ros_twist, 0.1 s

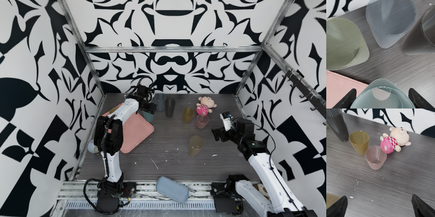R 281 -264 203, 77 19 -61, 32 -94 11, 90. L 470 152 144, 48 -24 -84, -43 -90 1, 78. Camera -146 61 896, 63 0 -78, 0 -100 0

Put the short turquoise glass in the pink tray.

right_twist: {linear: {x: -0.097, y: 0.079, z: 0.006}, angular: {x: 0.03, y: 0.12, z: 0.28}}
right_gripper: {position: 0.090}
left_twist: {linear: {x: 0.032, y: 0.124, z: 0.009}, angular: {x: 0.03, y: 0.01, z: -0.18}}
left_gripper: {position: 0.071}
